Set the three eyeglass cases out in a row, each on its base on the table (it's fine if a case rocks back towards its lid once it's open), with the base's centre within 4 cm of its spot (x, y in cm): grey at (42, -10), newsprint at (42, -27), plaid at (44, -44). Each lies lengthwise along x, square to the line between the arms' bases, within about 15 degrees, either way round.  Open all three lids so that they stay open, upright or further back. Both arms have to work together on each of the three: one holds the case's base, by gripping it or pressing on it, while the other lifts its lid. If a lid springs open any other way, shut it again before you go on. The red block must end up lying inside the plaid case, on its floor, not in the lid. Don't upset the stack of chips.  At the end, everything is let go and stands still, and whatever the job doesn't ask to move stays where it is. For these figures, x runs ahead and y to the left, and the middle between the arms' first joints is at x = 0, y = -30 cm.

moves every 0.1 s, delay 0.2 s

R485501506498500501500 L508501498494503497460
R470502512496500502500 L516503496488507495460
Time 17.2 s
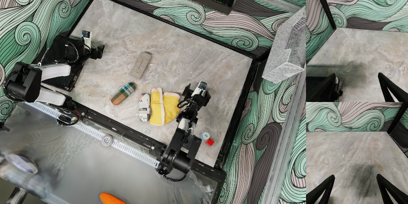C576 R565733334533545583593500462093 L420730396528551581595497469093

R448503520494501503500 L528504494478512490460
R437500526493503503500 L537503492472515487466
R435497529492506503500 L542509487466517485474
R438499527491509504500 L542516479461519485491
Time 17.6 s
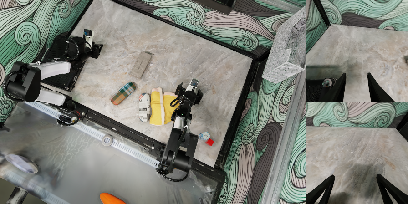C576 R551735338528551581595500468093 L424729396536558574593490464036

R441506523488512504500 L544519474459520485500
R441511520487512504500 L545517472458520484500
R440511519487512503500 L546512471458520483500
R440511519487511503500 L546509470458520483500
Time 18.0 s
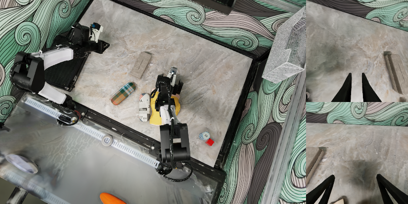C576 R526733350524558578595501470093 L437730395555570545582464455019

R440510519487510503500 L544506470459520483500
R439510519486510502500 L542504469459520483500
R445510515487509501500 L538502469461519484500
R450510511487508501500 L535499469463518485500
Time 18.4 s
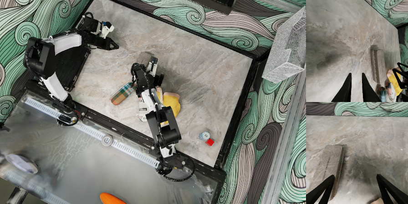C576 R501735361524567571594502467093 L450734394570571508567437460019

R467511503488507499500 L526496471470515488500
R480509500490507498500 L519494474476511490500
R495508495493506497500 L510493477483507493500
R503506493495505497500 L505493482488505495500
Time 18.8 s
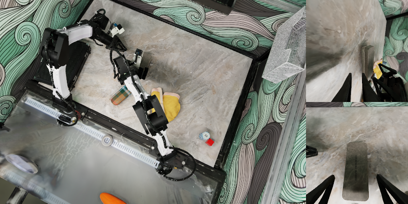C576 R482737368522574564593503464093 L460736391577559477553420471019

R506504494497504496500 L503494487491503497500
R505502497499503497500 L502495491493502497500
R503500499500503497500 L502497492494502498500
R503500499500502497500 L502497492494502498500
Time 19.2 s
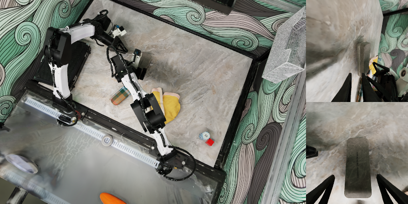C576 R481739366524577559592500461093 L462735388578555470549416476019

R502500500500502498500 L502498494495501498500
L501498496497501499500
L501499498
hold
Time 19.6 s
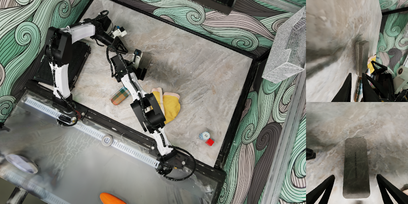C576 R482739366527577558592499460093 L462735387579552467548415479019

hold
hold
hold
hold
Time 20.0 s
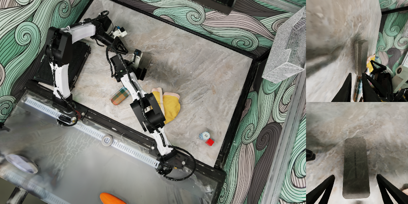C576 R482739366528576558591498459093 L462734386579552466547414480019

R498503495500498500500
R496506490500497500500
R496514491
R498518493
R499517499
R500520501
R500522500
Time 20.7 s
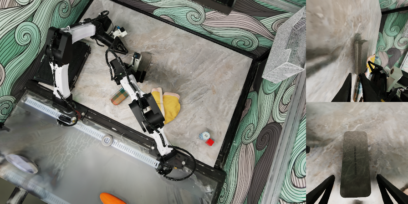C576 R481743363527577558592497461093 L462734386579552466547414479019

R501522499
R501518499
R501514500
R501512500
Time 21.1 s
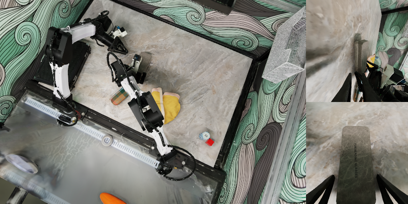C576 R481748364527576559592498461093 L462734386579552466547414479019

R502513499
R502511497
R502510497
R502507497
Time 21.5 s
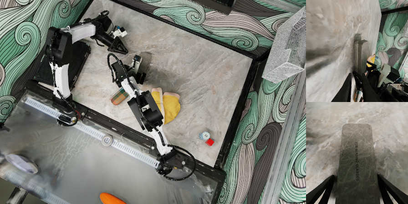C576 R481750364526576559592499461093 L462734386579552466547414479019

R502507497
R502507497
R503507497
R502507497
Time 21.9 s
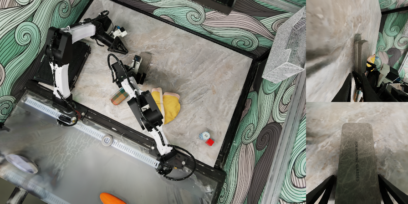C576 R481750364526576560592499461093 L462734386579552466547414479019

R503506496
R503506495497499499500
R503506495497499499500
R502506495497499499500
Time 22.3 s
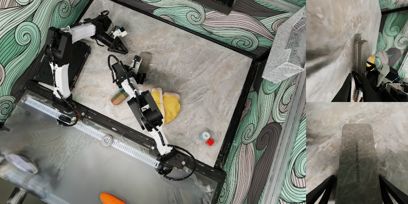C576 R481750365526575561592500461093 L462734386579552466547414479019

R501506494496499499500
R501500494496499499493 L506510493
R502495494496499499493 L513520487500498500500
R502486495496499499500 L517526481
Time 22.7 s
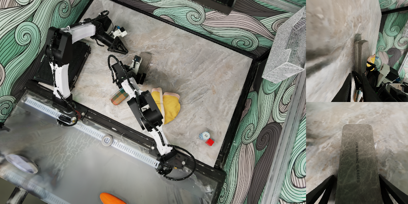C576 R481750365526574562592500461092 L462734386579552466547414479019

R501476495497499500500 L517526480
R501477495497499500500 L515515491502497499500
R500478497 L511509498503496498500
R498479501 L506504501502497499500
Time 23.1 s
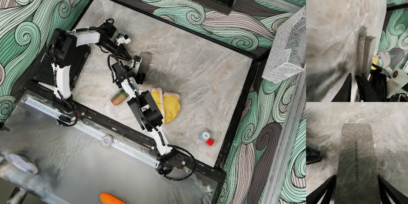C576 R481750364527576560592498461087 L467743379578552465549415481019

R497479503 L502500501
R497479503 L501497501
R497479503 L500498499
R496480504503499502500 L500498498
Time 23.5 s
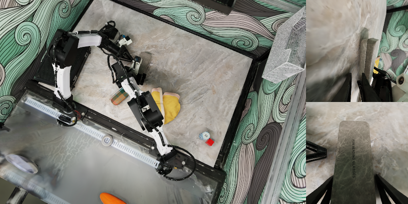C576 R482750362528577557592496461087 L469745380579552467548415481019

R495481507504499502500 L499498498
R496485507504500502500 L499498498
R498493505503500502500 L499498498
R499499502 L500497499
